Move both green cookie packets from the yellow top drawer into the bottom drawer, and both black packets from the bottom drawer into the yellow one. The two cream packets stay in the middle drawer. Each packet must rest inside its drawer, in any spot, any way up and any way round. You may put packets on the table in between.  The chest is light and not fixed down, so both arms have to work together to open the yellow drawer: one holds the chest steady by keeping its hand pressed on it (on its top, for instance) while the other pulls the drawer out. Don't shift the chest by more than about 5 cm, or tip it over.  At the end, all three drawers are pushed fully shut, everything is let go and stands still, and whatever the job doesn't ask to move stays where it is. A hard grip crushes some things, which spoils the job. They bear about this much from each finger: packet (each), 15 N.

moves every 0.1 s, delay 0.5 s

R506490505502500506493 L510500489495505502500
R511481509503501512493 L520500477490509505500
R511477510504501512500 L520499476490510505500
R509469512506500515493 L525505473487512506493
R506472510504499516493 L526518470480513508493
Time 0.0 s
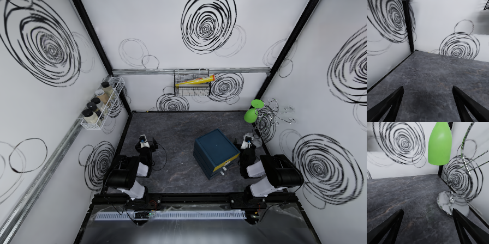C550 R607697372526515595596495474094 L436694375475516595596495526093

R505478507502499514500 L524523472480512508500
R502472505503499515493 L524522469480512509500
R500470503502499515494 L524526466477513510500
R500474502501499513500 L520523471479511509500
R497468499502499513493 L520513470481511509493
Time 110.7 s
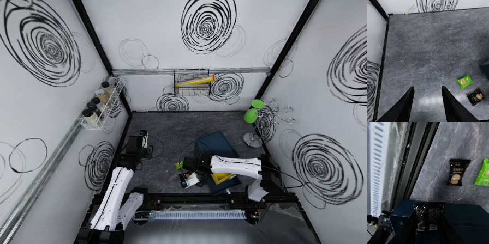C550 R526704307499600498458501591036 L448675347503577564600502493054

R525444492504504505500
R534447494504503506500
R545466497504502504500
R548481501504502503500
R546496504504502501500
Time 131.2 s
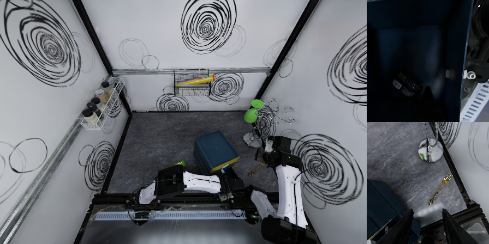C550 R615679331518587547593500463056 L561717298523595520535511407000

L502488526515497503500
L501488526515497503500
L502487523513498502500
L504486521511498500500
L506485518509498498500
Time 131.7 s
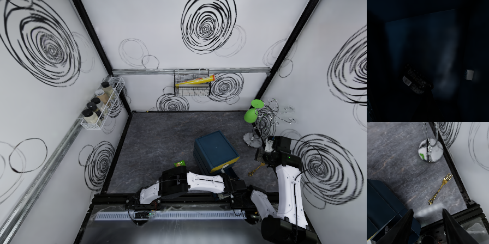C550 R615679331518587547593500463056 L558719303511595529533524409000

L507485517508498497500
L508486516508498497500
L508486516508498497500
L508488513507498497500
L504492510505499498500
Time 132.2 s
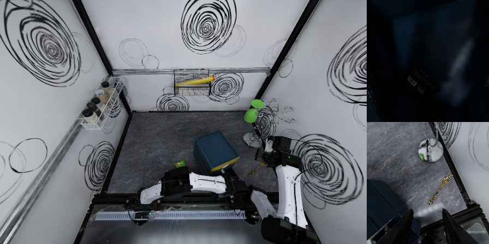C550 R615679331518587547593500463056 L556719306505593536532533411000

L500497506
L499500504
L500500503
hold
hold
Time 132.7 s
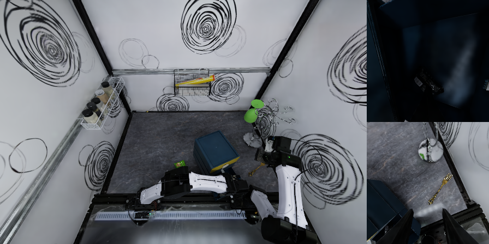C550 R615679331518587547593500463056 L558716309507591541533537413000

hold
hold
hold
hold
hold
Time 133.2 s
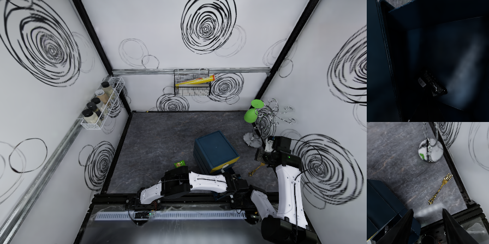C550 R615679331518587547593500463056 L558716310507590544534539414000

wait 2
L498505498499500501500
L496508497499499502500
L496511497
L496513497
L496513497
L497512497
L498511497
L499511498
L499512498
L499512497
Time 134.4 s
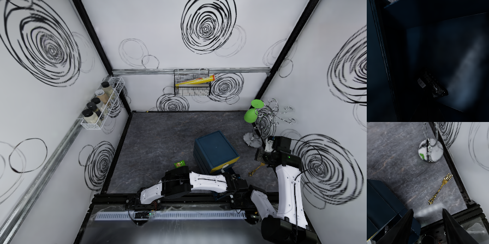C550 R615679331518587547593500463056 L557717310505590544533539414000

L501510495496500498500
L504509492493500497500
L506508489490500495500
L508507486488500494500
L510507484486501492500
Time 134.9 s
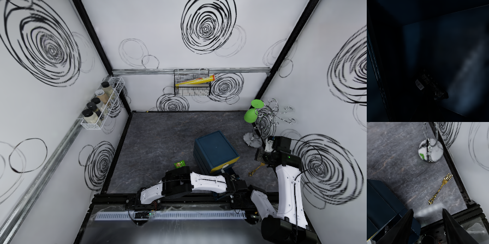C550 R615679331518587547593500463056 L557719310505590543533540414000

L512506481485501491500
L513506478484501490500
L515506475484502491500
L514506474484502491500
L513506474483502492500
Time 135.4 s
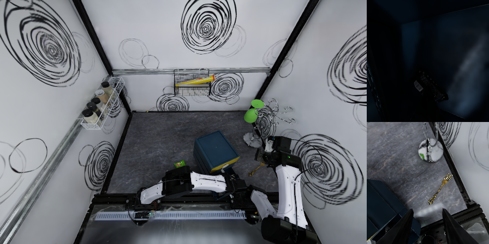C550 R615679331518587547593500463056 L557720310506591541534537414000

L512506473483502492500
L510506473483502493500
L509506473483501493500
L508506473483501494500
L506506476486501496500
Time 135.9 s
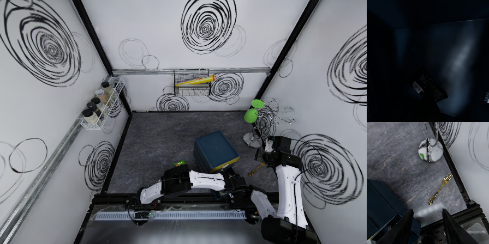C550 R615679331518587547593500463056 L561720308513594532537526411000

L503506479488501497500
L500502483490501498500
L499498485490501498500
L499493486490501497500
L500488486490501496500
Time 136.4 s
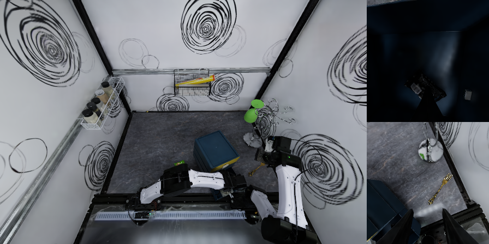C550 R615679331518587547593500463056 L564721305520595522538513408000

L502483486490501494500
L504477487490501491500
L504478490492500492500
L505479493494500492500
L507481495496499493500
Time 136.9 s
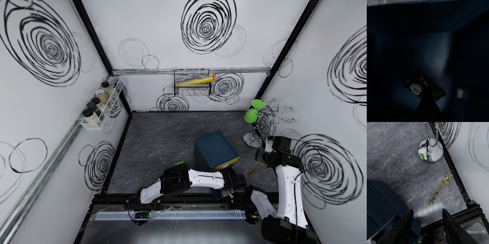C550 R615679331518587547593500463056 L565721302522596516538507408000

L506483496497499493500
L506483497498499494500
L506483497498499494500
L506484498499499494500
L504488499499499496500
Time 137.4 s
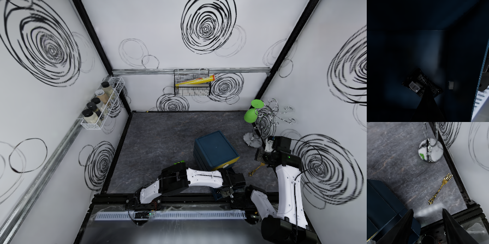C550 R615679331518587547593500463056 L565719300524597508537499407000

L502495499
hold
L499504500
L499504500
L499504500
